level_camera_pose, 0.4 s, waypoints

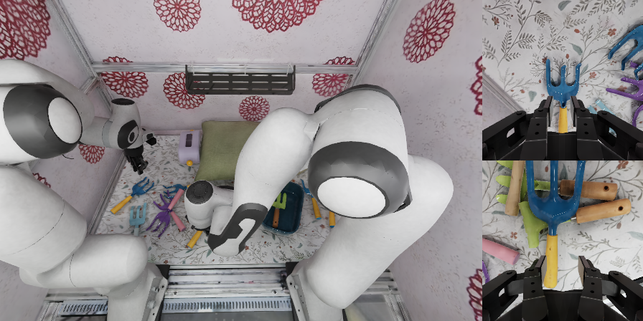R -137 789 294, -11 99 7, 88 13 -46, 40. L -447 740 546, -17 97 -15, 82 5 -56, 23. Camera 868, 1 78 63, 100 -1 0
R466697324489599507588513454040 L388685386483597485582505444023

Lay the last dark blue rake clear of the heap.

R460697322485599508584517449040 L388685386483597485582505444022
